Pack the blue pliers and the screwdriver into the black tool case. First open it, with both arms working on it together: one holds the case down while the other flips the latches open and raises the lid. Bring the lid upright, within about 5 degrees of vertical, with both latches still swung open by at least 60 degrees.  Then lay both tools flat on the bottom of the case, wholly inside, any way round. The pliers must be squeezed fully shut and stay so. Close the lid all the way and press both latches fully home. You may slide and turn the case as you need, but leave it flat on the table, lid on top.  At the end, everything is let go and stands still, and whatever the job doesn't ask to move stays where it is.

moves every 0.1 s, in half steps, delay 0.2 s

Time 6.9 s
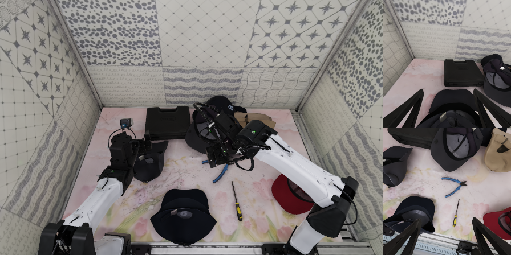C551 R531663348489593535596500528090 L445668379499530595600493503092

R525532463496506501500 L503510561489500501500
R520520466498508506489 L504504559491500502500
R520526466498510508490 L502508565489500501500
R530542454495510505495 L506518583485498502500
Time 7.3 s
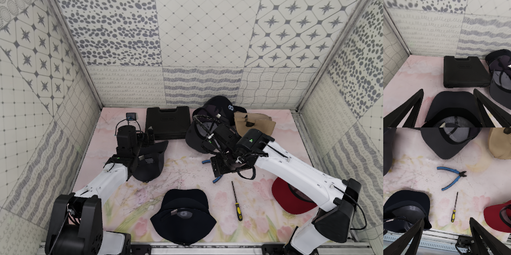C551 R535671341495595529597498526080 L446674389499539592600494503092

R522530467496508505500 L504518559487498501500
R520528466496508505489 L503522555485498500500
R521532464496508505489 L501522561483498501500
R530544452493510502494 L502524582481498501500
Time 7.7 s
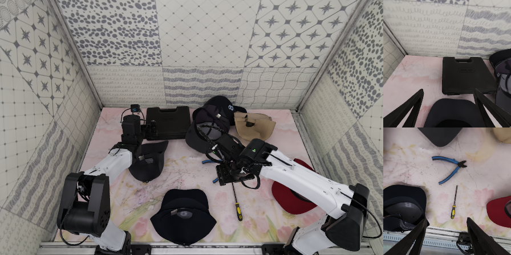C551 R539677335496597525598498522070 L447678400499545589600495504092

R524532465495508503500 L501524556485498500500
R522532467495508505490 L500530552483498501500
R523536465496510505490 L501532556481498501500
R530548452493510502495 L502532580479498500500
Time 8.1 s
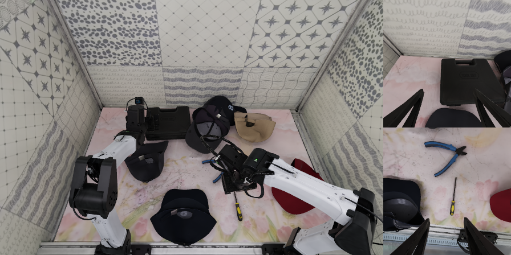C551 R543683329498598521598498519060 L448681410499551586600496504092

R523534463495508503500 L499530554483498501500
R523534465495508503489 L498536549479498500500
R523538463495510505489 L497540553477496502500
R530546454493510502495 L499536570479496500500
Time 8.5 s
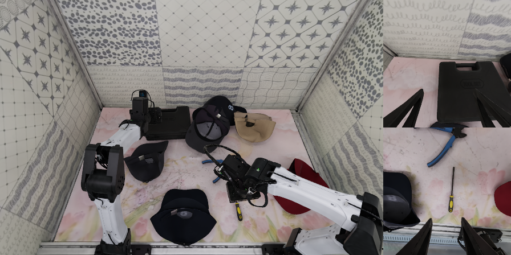C551 R547690323499598517599499515050 L449685421498557582600497504092

R525536463493508502500 L496538549481496501500
R514520481497506503500 L495542532479496500500
R504508493 L494536527479496500500
R503504497 L495528532483496501500
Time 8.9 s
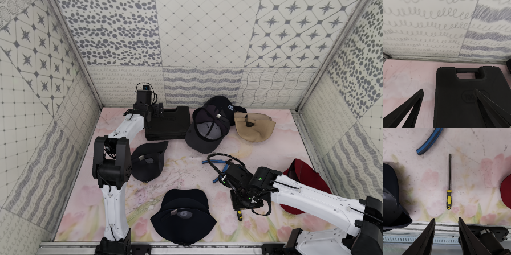C551 R550696317500599513599499511042 L450688432498563578600498505092

R507504496 L493530525485496502500
R507504496 L493532517485496502500
R510504495 L492530512485496500500
R510504495 L492526512487496501500
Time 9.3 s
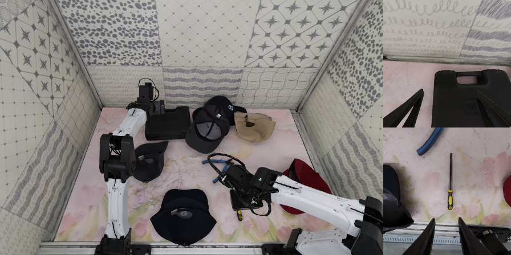C551 R549696317498599513599500510042 L451691438497567574600499505092

R510504495 L493524510489496501500
R510504495 L493524510489496501500
R510504495 L492524512489496501500
R507502496 L491522508492496500500
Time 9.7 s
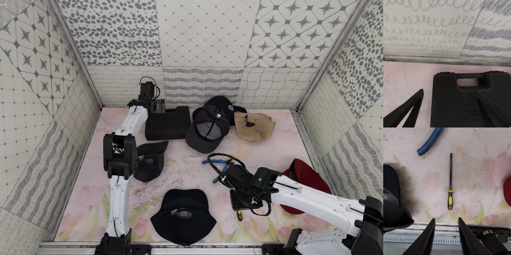C551 R549696317498599514599501510042 L451692440497569572600499505092

R504500499 L492520500492496500500
L491520495492496500500
L490516497494496500500
L492512500
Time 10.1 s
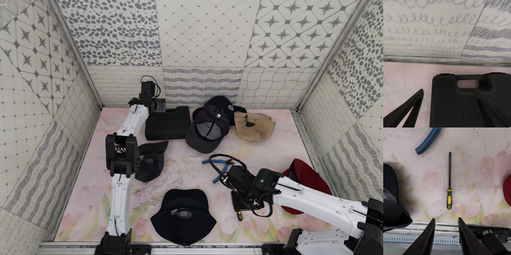C551 R550696316498599514599501510042 L451693442497571570600499505092

L492514500
L491512502
L491512502
L491512502
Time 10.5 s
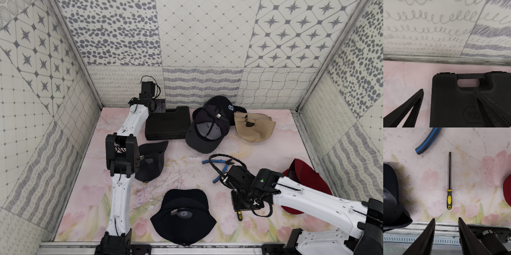C551 R550696316498599514599501510042 L451694441497572570600499505092

L491512502
L491512502
L491512502
L491512502
L491512502
L492508500
L494504500
L496498501
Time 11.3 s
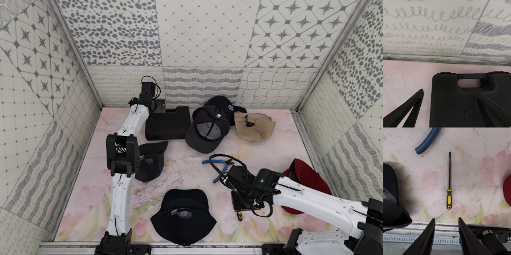C551 R550696316498599514599501510042 L451695442496572569600499506092

L498496501
hold
hold
hold
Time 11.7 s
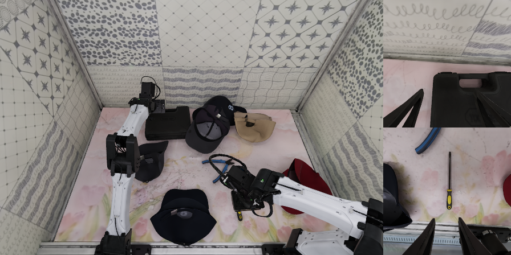C551 R550696316498599514599501510042 L450695442496573568600500507092

R505530504500500500494 L493510525504500501500
R509560505500500500494 L487522546506500500500
R510570507 L485530554506500500500
R501568513 L488548534
R491560518505498505500 L496548513
R489548516503498505500 L503532503
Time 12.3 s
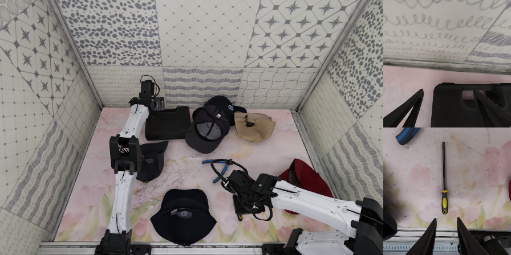C551 R554704315500599512600499509037 L448697448495569572600499508092

R488540511 L508522502
R487532511 L508526502
R490526507 L508526502
R492526506 L508508502504504501486
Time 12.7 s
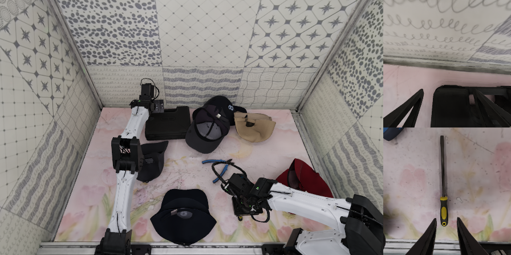C551 R554712317499599514600500509037 L447704450494571570600499509092

R493526504 L508492502506504502486
R495526503 L508494500504504501492
R498522501 L504492495
R497518503 L505492491497504503486
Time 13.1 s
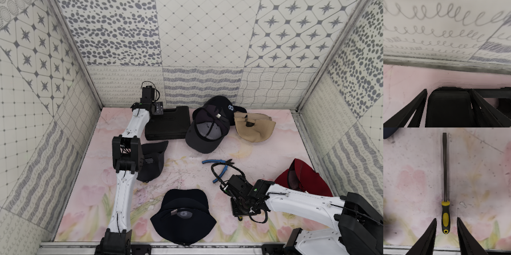C551 R553715317498599514600501509037 L447707451495570571600498509079

R497520503 L505492491497504503486
R498524501 L503492490497504503491
R498524499 L503492490497504503491
R498518501 L503492490497504503491
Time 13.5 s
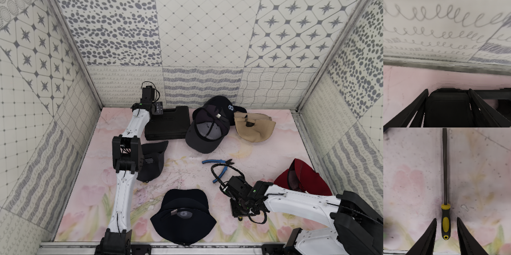C551 R553717317497599515600502509037 L447708451495569572600498509074

R498512501 L503492490
R498508501 L503492490
R500508500 L503492490
R501508498 L503492490
